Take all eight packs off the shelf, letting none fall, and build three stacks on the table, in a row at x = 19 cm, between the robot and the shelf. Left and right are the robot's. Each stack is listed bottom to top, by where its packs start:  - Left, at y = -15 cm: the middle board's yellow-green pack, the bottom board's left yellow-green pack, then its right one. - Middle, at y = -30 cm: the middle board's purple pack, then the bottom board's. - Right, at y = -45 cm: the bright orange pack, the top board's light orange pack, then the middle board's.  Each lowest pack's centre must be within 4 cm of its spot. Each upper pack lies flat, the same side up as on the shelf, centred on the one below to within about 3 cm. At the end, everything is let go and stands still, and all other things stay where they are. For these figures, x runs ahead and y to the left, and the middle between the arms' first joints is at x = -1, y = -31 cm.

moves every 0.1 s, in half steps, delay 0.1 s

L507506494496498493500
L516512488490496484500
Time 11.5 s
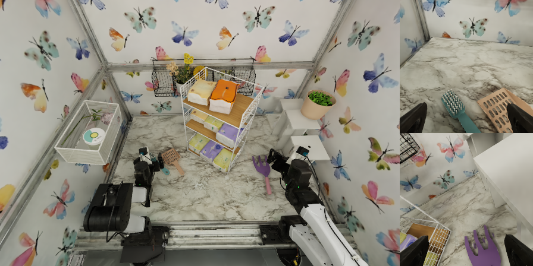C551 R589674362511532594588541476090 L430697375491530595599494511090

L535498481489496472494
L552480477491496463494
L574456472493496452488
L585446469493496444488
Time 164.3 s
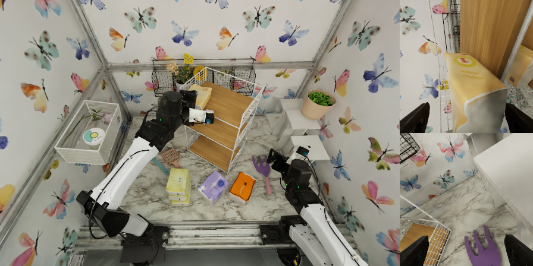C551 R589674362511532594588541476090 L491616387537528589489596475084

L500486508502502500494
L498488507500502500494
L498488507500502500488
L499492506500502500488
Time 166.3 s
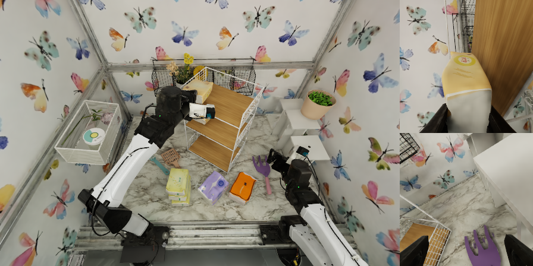C551 R589674362511532594588541476090 L491609388537523590491597479038

L501490504
L500494502
hold
hold
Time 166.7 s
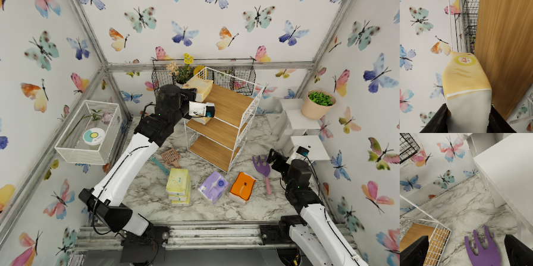C551 R589674362511532594588541476090 L491608389538522590491598481038

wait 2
L497516486494498501500
L492530473491498504500
L478534442489496505500
L461534413487496505500
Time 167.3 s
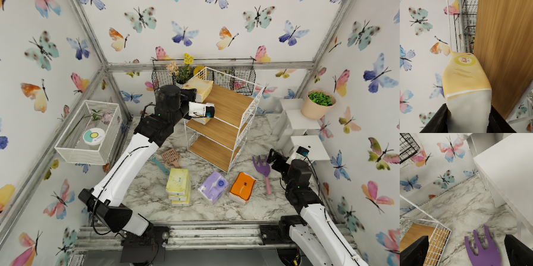C551 R589674362511532594588541476090 L491610388538523590490597479038

L442518376490494502500
L428506355492492500500
L433510356494490499500
L442520370496488499500
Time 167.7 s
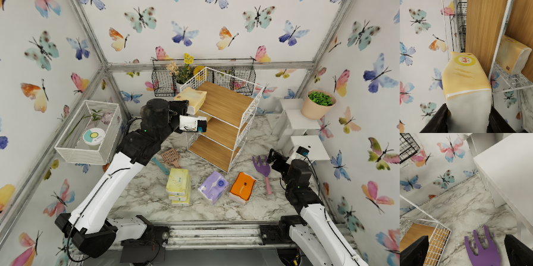C551 R589674362511532594588541476090 L481608366537522590491597480038

L482540397495488497500
L514556421497486497500
L556580435495488497500
L579594444495488497500
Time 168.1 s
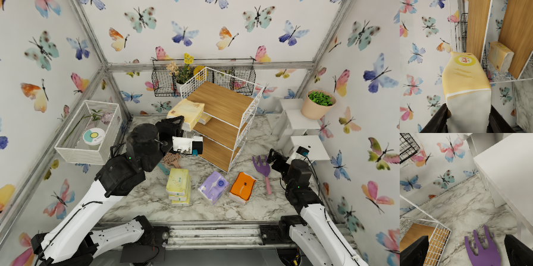C551 R589674362511532594588541476090 L486612348540521589492598481038

L589596444497490495500
L592592445498490492500
L591590443500490492500
L595590440500490492500
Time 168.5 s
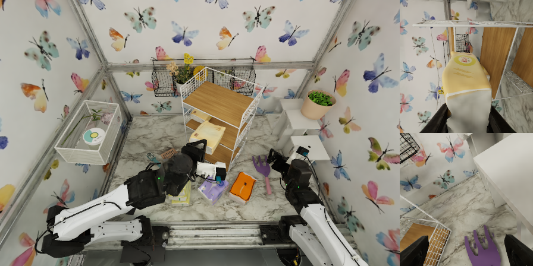C551 R589674362511532594588541476090 L503627338544524586489597479038

L594588438500492490500
L596586438500494490500
L595590440498496490500
L593594443498498492500
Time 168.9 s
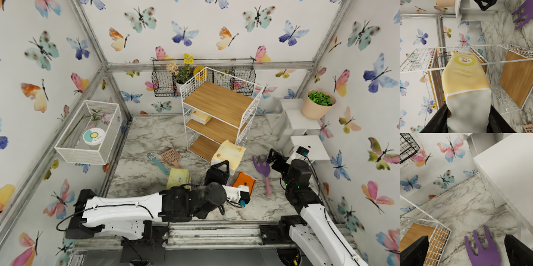C551 R589674362511532594588541476090 L525645325548525584487597478038

L576594457499498494500
L559594470501498496500
L538584485
L529578493501496496500
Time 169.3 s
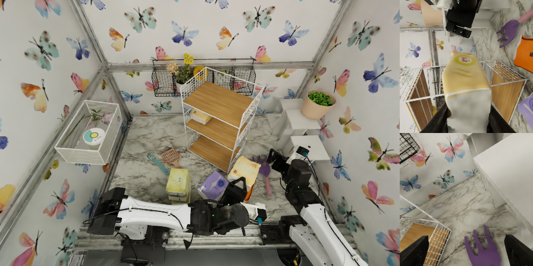C551 R589674362511532594588541476090 L538661319550527582485596478038

L521574503
L515576511
L510578516
L508576517501498496500
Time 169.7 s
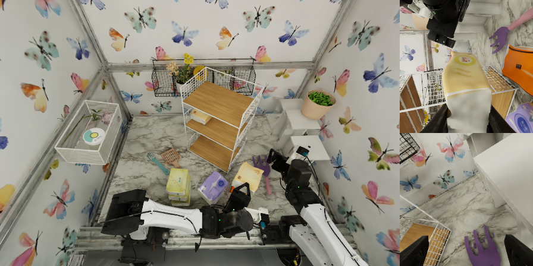C551 R589674362511532594588541476090 L542671319551526582486597478038

L509572520
L511568522502498493500
L509572520503498495500
L503582520502498500500
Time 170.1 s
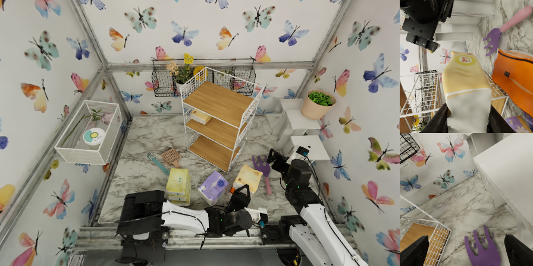C551 R589674362511532594588541476090 L546683323550525583489597478038

L494574516501498506500
L489566513500498508500
L487540507501498506500
L486526503
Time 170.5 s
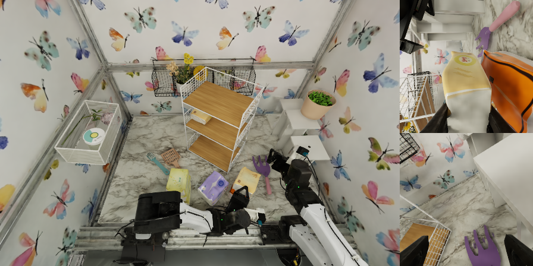C551 R589674362511532594588541476090 L547692325550525583487597478038

L486520501501498506500
L484520502499498506500
L484522502500498508500
L484522502500498508500
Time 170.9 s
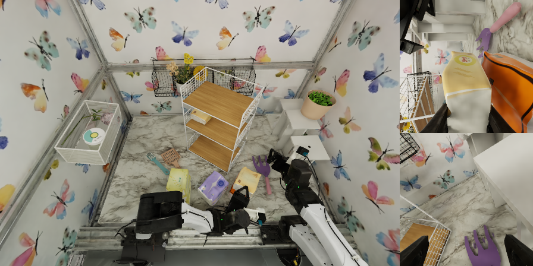C551 R589674362511532594588541476090 L547692325550525583489597478038

L486520501500498508500
L488514501499498506500
L492510502
L494508501
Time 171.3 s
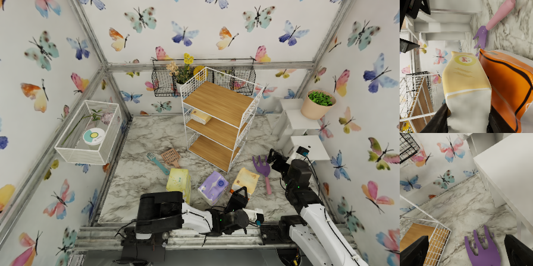C551 R589674362511532594588541476090 L545694325550526583486597478038

L496506501
L496504501
L496502501
hold
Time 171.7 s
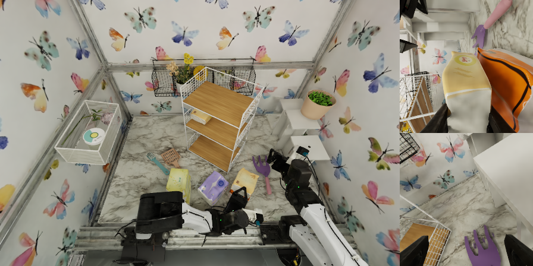C551 R589674362511532594588541476090 L545695325549527583485596478038

hold
hold
hold
hold
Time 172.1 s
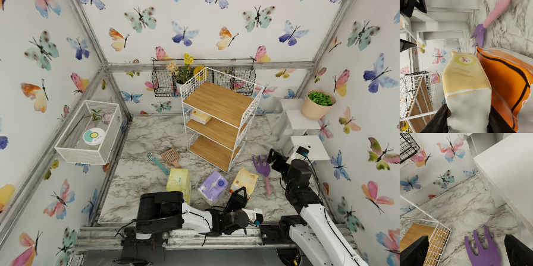C551 R589674362511532594588541476090 L545695325549527583485596478038

hold
L500514498497500503500
L498530499491500506500
L500530498482500512514
L501524498477500516506
L500518498469502524517
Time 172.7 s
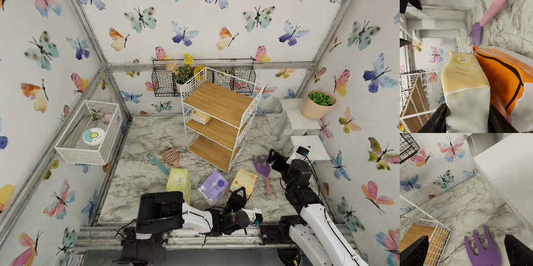C551 R589674362511532594588541476090 L544698325547531583483595474044

L500500498464504523511
L494488493460504524520
L491480490459504524513
L494476485458502520516
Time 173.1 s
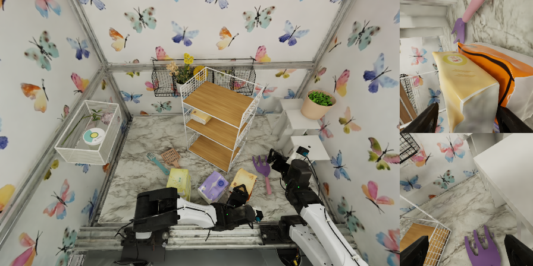C551 R589674362511532594588541476090 L544699327541548578473588460067

L491476481457500518510
L475478463471500515507
L459480442484502512500
L464452443497504505496
